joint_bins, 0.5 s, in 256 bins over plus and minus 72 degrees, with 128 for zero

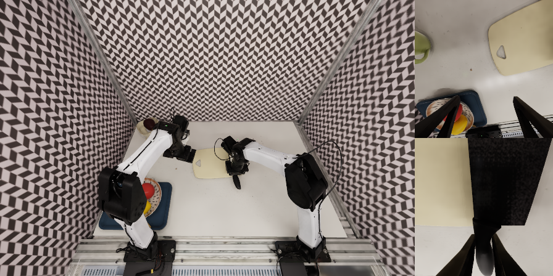R joints 36 120 90 -58 -1 30, 326 -65 42, 2 2 -100, 10 -100 -2, 26. L joints -18 103 91 -69 -1 -2, 354 197 150, 15 -4 -99, -26 -97 0, 88. Camera -43 68 794, 63 1 -78, 0 -100 -1

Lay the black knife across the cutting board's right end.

128 128 128 128 128 128 43 128 128 128 128 128 128 255
